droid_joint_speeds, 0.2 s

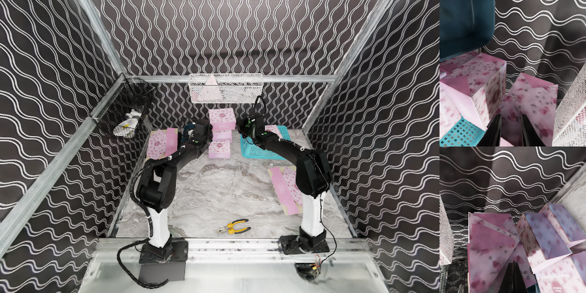R joints 23 120 96 3 -1 76, 579 -64 210, 85 38 -38, -25 -35 -90, 0. L joints -23 115 86 7 -12 -104, 563 106 206, 91 -16 -37, 39 9 92, 24. Camera -60 72 799, 63 -3 -78, -5 -100 0

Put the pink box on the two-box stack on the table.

[0.00, 0.07, 0.09, -0.02, 0.03, 0.00, 1.00, 0.00, 0.07, 0.10, -0.05, -0.02, -0.01, 0.74]
